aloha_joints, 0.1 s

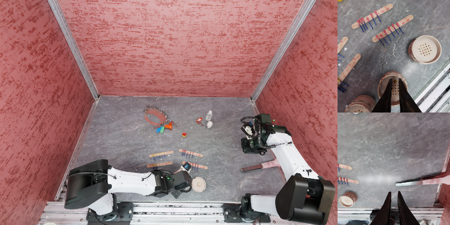R joints -8 76 59 -61 -3 -8, 255 -336 136, 21 0 -98, 0 -100 0, 13. L joints -76 88 42 -18 -15 -28, 122 -1 47, 36 -35 -87, -70 -71 0, 13. Camera -124 56 882, 63 -1 -77, 1 -100 1
[-1.318, 1.533, 0.731, -0.309, -0.265, -0.490, 0.14, -0.147, 1.334, 1.026, -1.065, -0.045, -0.136, 0.14]

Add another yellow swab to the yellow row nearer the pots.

[-1.318, 1.554, 0.730, -0.303, -0.264, -0.493, 0.15, -0.147, 1.334, 1.026, -1.065, -0.045, -0.136, 0.15]
